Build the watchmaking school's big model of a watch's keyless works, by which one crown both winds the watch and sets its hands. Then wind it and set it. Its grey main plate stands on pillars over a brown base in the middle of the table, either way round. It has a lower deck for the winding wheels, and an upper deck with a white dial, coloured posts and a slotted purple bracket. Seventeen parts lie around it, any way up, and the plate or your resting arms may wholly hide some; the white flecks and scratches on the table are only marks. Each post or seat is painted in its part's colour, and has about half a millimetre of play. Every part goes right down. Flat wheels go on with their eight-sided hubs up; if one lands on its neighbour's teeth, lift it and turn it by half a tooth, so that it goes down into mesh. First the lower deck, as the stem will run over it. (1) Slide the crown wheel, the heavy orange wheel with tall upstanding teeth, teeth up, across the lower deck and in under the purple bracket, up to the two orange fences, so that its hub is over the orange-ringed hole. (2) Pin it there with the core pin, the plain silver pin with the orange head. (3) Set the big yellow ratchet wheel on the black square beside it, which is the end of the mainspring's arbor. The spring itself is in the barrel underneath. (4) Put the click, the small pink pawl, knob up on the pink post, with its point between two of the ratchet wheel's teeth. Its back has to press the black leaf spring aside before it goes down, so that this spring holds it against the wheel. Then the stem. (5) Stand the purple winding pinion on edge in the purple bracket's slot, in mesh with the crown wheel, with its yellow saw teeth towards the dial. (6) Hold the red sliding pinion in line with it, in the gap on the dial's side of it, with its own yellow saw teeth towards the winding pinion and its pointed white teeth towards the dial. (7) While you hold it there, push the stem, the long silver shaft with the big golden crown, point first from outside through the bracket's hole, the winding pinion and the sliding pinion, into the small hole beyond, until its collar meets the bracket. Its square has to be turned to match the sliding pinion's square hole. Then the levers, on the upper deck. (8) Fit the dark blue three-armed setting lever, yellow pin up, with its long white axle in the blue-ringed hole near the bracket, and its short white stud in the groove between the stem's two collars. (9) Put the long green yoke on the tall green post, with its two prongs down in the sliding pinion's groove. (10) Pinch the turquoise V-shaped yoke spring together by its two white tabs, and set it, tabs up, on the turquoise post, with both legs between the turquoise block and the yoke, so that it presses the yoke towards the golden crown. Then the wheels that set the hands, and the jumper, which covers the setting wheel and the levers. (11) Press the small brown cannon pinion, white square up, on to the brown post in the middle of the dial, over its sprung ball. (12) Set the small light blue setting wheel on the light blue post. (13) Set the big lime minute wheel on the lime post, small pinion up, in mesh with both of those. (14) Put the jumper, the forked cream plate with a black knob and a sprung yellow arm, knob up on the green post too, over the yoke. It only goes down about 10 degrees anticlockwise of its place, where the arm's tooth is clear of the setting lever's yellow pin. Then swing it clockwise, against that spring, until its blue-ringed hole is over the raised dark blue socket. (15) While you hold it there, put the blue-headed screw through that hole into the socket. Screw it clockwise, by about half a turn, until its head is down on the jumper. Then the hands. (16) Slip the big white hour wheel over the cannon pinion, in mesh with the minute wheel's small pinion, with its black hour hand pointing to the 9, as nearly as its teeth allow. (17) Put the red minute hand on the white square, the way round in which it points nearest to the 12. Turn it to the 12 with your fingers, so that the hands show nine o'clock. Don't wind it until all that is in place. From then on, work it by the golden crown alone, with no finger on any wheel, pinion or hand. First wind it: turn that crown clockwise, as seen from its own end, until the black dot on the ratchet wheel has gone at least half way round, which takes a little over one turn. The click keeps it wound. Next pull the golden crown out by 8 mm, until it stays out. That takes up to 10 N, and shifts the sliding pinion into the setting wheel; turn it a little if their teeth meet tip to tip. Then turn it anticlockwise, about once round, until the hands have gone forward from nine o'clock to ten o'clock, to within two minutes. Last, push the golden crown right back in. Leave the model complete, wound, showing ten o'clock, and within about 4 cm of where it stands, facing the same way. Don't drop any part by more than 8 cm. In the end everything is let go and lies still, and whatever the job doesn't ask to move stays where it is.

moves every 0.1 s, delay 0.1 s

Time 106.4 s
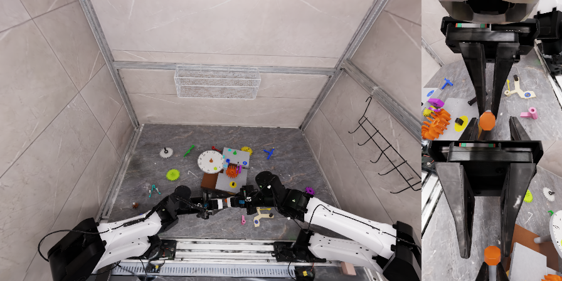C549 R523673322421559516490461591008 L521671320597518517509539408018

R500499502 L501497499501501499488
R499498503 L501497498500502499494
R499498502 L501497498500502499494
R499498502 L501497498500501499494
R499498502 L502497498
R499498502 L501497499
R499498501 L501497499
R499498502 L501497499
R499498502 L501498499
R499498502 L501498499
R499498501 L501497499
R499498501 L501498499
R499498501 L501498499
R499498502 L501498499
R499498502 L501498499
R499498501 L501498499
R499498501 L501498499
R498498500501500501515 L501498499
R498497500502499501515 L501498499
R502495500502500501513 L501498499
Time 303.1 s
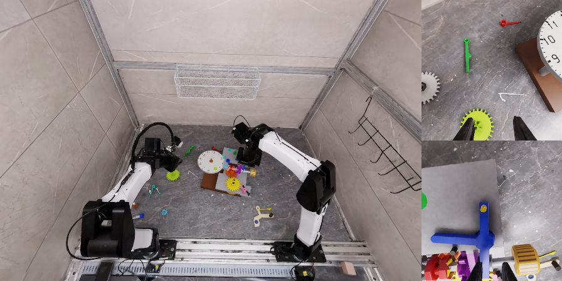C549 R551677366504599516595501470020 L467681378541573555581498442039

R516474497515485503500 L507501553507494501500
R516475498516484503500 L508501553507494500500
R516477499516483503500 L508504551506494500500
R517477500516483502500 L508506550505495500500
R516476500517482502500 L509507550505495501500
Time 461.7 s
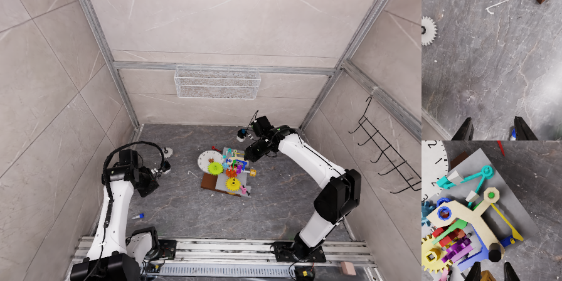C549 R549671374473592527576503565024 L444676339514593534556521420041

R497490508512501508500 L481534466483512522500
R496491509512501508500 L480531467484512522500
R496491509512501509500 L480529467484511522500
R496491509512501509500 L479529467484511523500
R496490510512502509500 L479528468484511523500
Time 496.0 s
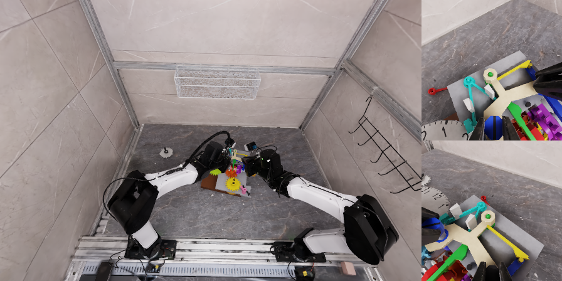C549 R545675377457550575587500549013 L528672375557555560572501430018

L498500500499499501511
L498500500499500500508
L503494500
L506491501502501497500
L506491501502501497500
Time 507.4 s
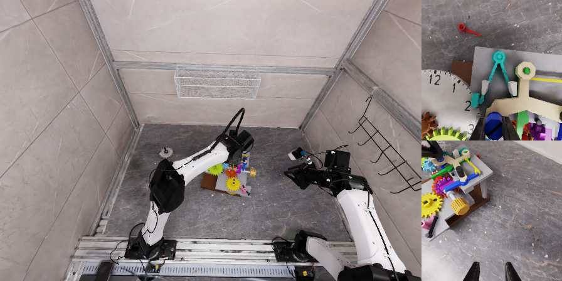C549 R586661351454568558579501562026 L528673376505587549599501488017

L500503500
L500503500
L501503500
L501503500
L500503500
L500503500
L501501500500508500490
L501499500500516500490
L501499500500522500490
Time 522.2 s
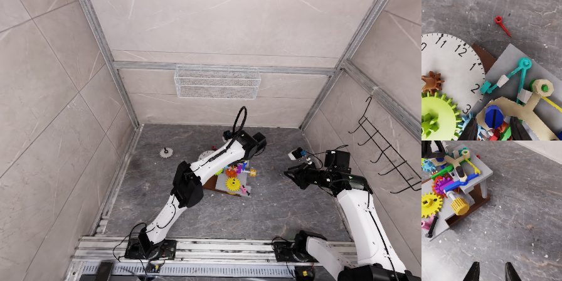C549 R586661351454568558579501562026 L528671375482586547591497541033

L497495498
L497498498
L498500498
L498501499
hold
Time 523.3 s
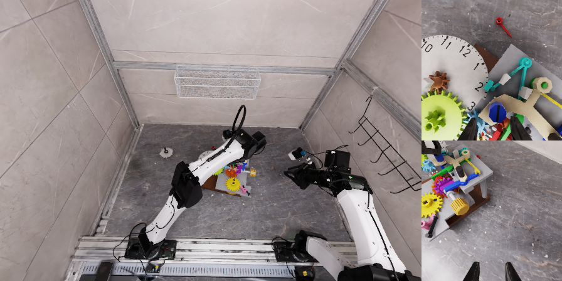C549 R586661351454568558579501562026 L528670374483587547594499535033

L499505508499506501500
L500506507
L500509506
L500512505499500501500
L499511505
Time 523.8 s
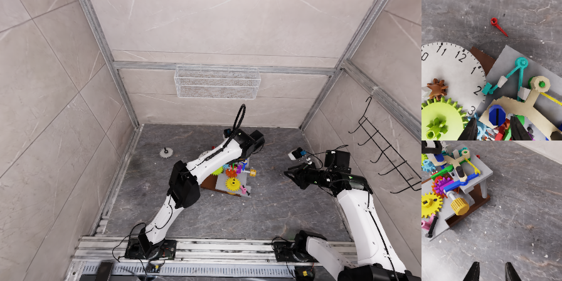C549 R586661351454568558579501562026 L527670375484587547595500531033

L499512505
L499514506499498502500
L499513506
L499513505
L499513505
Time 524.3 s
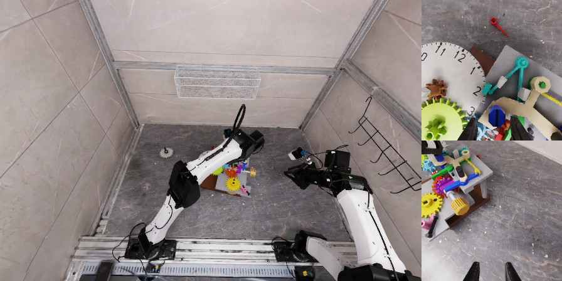C549 R586661351454568558579501562026 L528670375485587548595499531033

L498514505
L498514505
L498514505
L499513504
L500511503
L501505502
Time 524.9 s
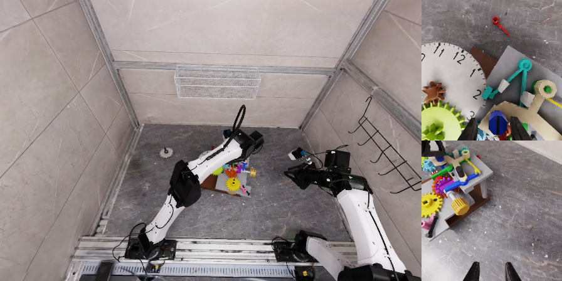C549 R586661351454568558579501562026 L527673376482587546595502532033

hold
L500498501
L500498501
L500498501
L500498501
L500498501
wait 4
L500499500501500500495
L499499500501500500495
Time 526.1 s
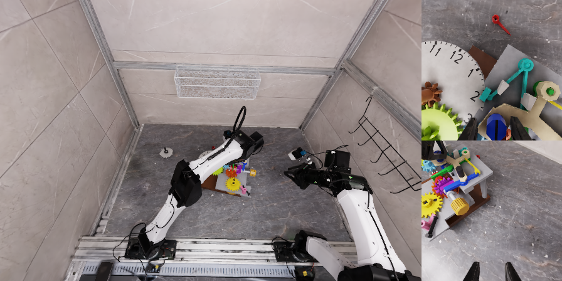C549 R586661351454568558579501562026 L527674376482587546594502533030

L499499500500500500494
L499499499500500500494
L498500499500500500494
L499500499500500500494
L499499499500500500494
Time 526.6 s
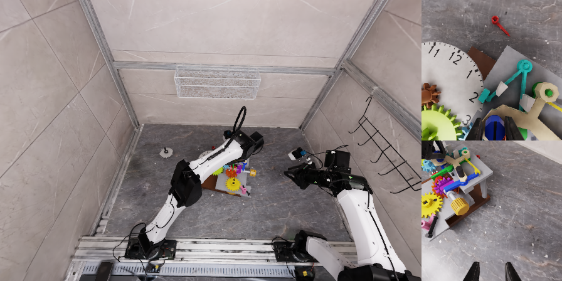C549 R586661351454568558579501562026 L527675377482587546594502533020

L500495499500500499494
L499496499500500499494
L499496499500500500495
L499496499500500500495
L499496499500508499507
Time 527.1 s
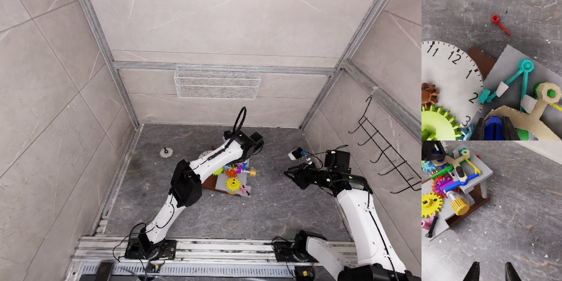C549 R586661351454568558579501562026 L527675377482587546595502533018

L499497498500516498500
L500497498500524499500
L503497499499528499500
L503498499499530501500
L503498498499531502500
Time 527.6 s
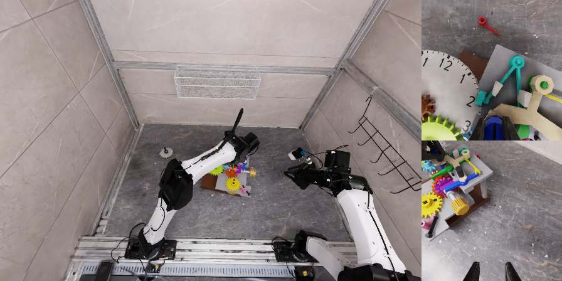C549 R586661351454568558579501562026 L527675376496586550599498512018

L503498498499532502500
L503498498499532502500
L502498498499533503500
L501498497499533503500
L501498497499533503500
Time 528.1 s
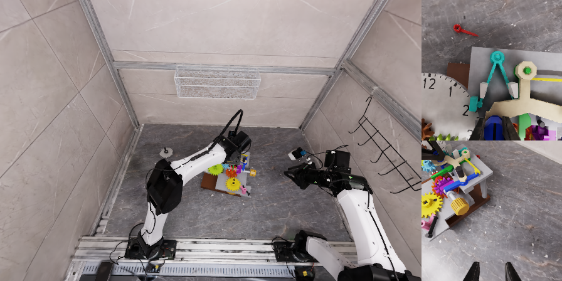C549 R586661351454568558579501562026 L528675376514587548597499474018

L501498497500532502500
L501498497500532502500
L501498496500532502500
L501498496500532502500
L501498496501532501500
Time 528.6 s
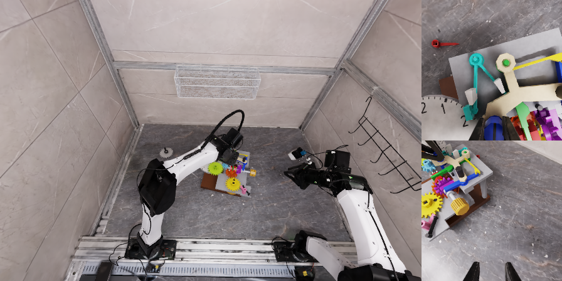C549 R586661351454568558579501562026 L528675376528587540582500442018

L501497496501532501500
L500497496501532500500
L500497496501532500500
L500497496501533500500
L501497496501532500500
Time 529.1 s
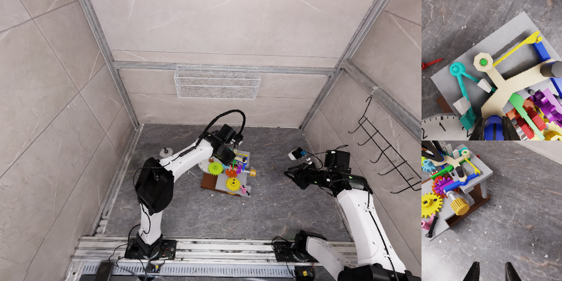C549 R586661351454568558579501562026 L528675375539587530560500420018

L500497497500532500500
L500497497500532501500
L500497497499532500500
L500498497499532500500
L500497497499532499500
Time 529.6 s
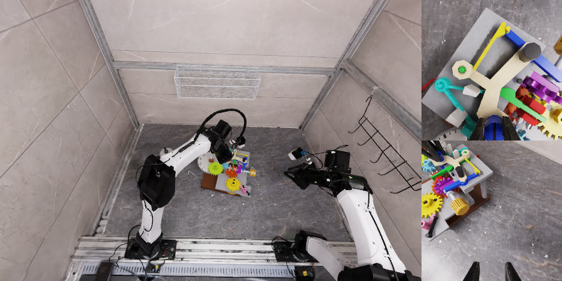C549 R586661351454568558579501562026 L527675375546588515529502404018

L499497497499532499500
L499497497500532498500
L499497497499532498500
L498497498499531497500
L498497498499531497500
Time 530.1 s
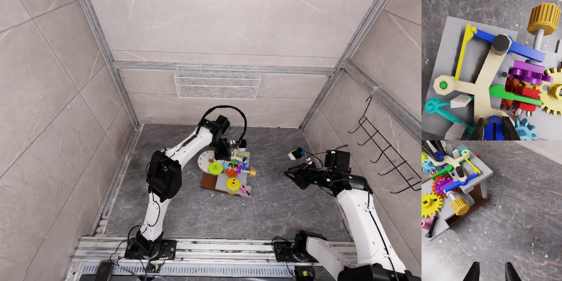C549 R586661351454568558579501562026 L527675375546589498493501400018

L498497498499531496500
L498497498499523496500
L498497498499515496500
L498497499499508495500
L499496500499504495500
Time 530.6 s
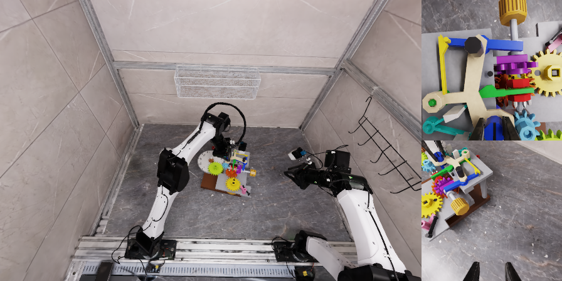C549 R586661351454568558579501562026 L527675375544589488469502405018

L499496501498502495500
L499496501498502495500
L499496501498501496500
L500496501498500497500
L500496501
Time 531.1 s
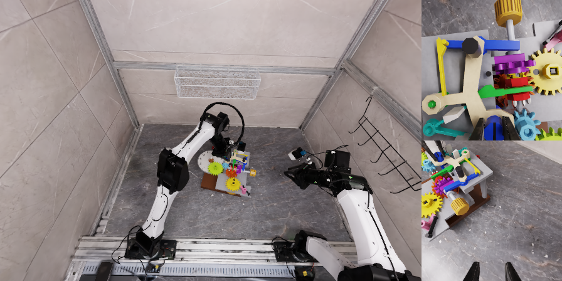C549 R586661351454568558579501562026 L527676375546588485467501406018

L500496501
L500497500
L500497501
L500497500
L500497500500500499516
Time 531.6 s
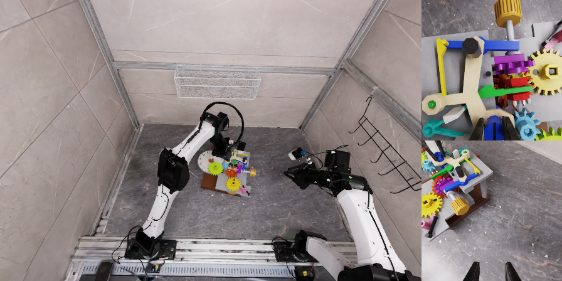C549 R586661351454568558579501562026 L527676375546587485467501406018

L500497500500500499516
L502499500501500500509
L509504494
L511505491500503501500
L510505493
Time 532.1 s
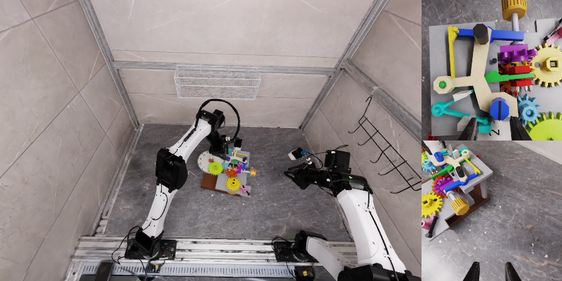C549 R586661351454568558579501562026 L524674376547587485469500405033

L505499496
L499492500
L496487502
L495484502
L494495501497500502500
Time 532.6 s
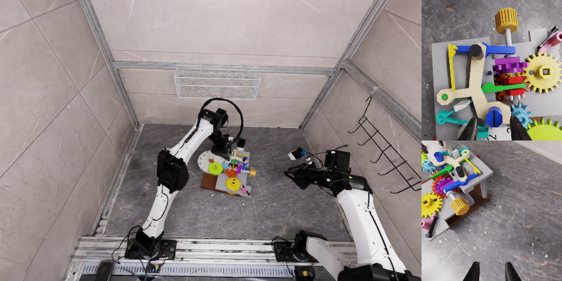C549 R586661351454568558579501562026 L526666375549586488467506406033

L495509500495500504500
L497521498492493505500
L498524498492486504500
L498519501495479503500
L501502508502476500500
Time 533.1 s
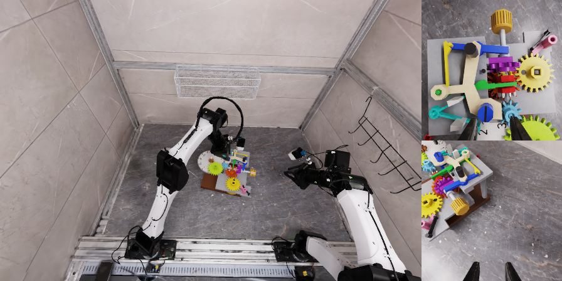C549 R586661351454568558579501562026 L524671371546587483476494403033

L504492514507474499500
L504493516506473499500
L503501517504472500500
L502505517503471501500
L502505516503471501500
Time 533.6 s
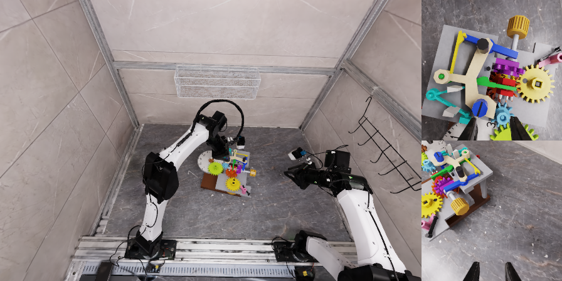C549 R586661351454568558579501562026 L525668371549587499504497400033

L502502516504471501500
L502499517504470500500
L501498517505470500500
L500499517504477500500
L500500516504484501500
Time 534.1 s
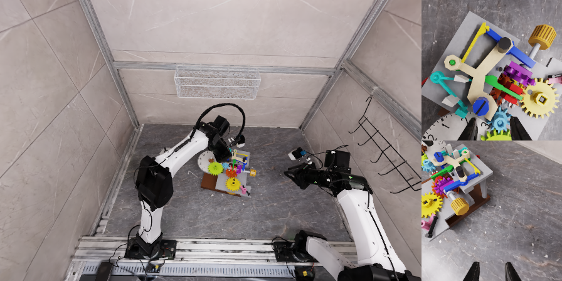C549 R586661351454568558579501562026 L526669370546588513533497406033

L499500516504490501500
L499501514504493501500
L500501513504495501500
L500501512504496501500
L500501510504497501500
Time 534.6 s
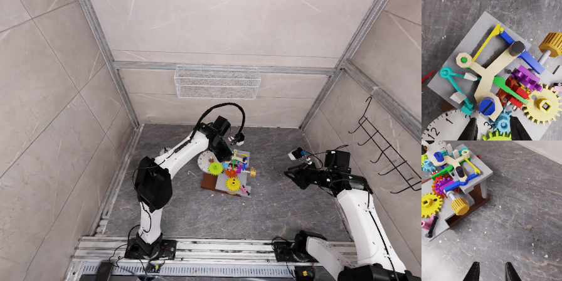C549 R586661351454568558579501562026 L525668373545588518540498408033

L501502507
L501502504
L501503501
L500504500
L500504499
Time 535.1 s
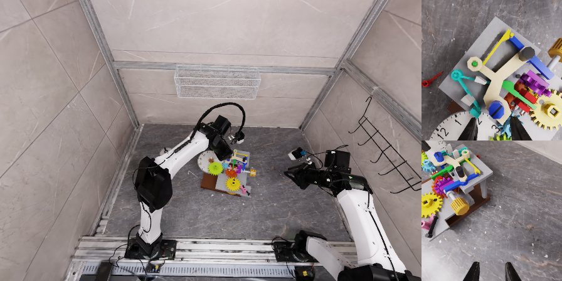C549 R586661351454568558579501562026 L526668375544587522542501409033

L500504499
L500504499
L500503499
L500503499
L500503499
L500503499
L500502499
L500502499
L500502499
L500502499
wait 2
L502506500501500498500
L503509500502499497500
L504506500502499497500
L506496503504500496500
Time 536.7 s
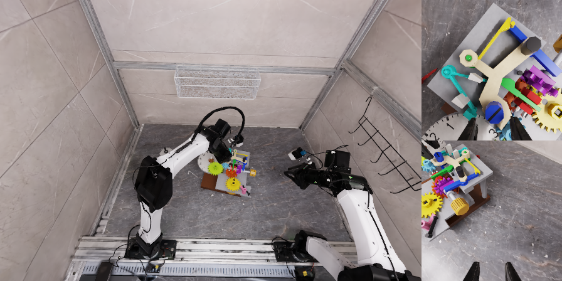C549 R586661351454568558579501562026 L525675373542589519542499409033

L507490506504500496500
L505490505503499497500
L504494503
L504497503501500498500
L504497503
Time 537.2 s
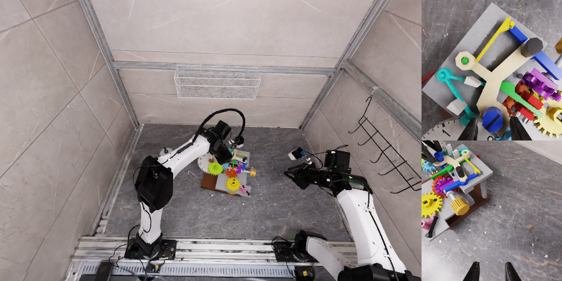C549 R586661351454568558579501562026 L526674374543588521542501409033

L504499503
L504501504
L504500503
L503499503
L503499502
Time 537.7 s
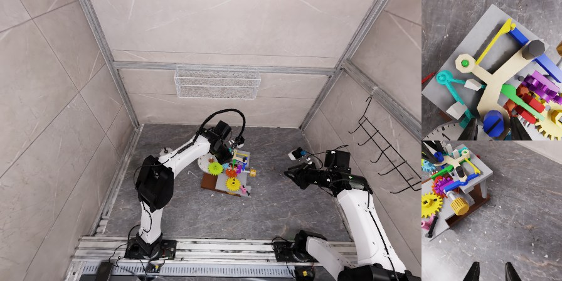C549 R586661351454568558579501562026 L527675374544588521542501409033

L503499502
L503499502
L502499501
L502498501
L502498500
hold
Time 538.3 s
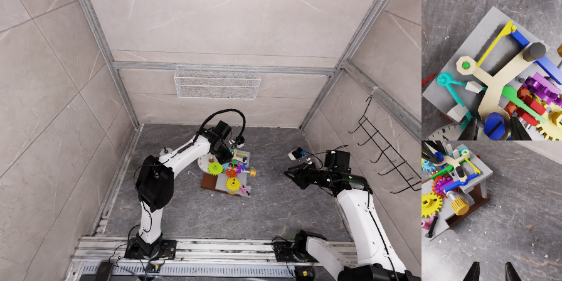C549 R586661351454568558579501562026 L527675375544587521542501409033

hold
L501499500500500500495
L500499500500500501495
L500499500500500501494
L500499501500500501494
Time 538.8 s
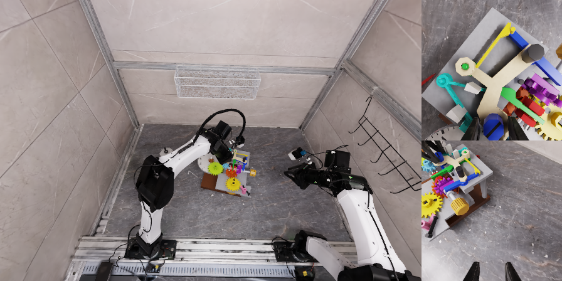C549 R586661351454568558579501562026 L527675375544587521542500409026

L499498501500500500494
L499497501500500500494
L499496501500500500494
L499497501500500500494
L499497500500500500494
